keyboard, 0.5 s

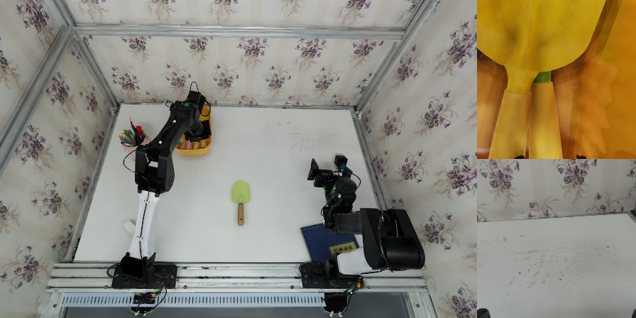R 339 811 465, 4 19 98, 100 5 -5, 89. L -130 892 624, 16 96 22, 97 -19 15, 30. Camera 940, 2 86 51, 100 -2 0

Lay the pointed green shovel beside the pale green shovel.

L> d6 f19 w5 x4
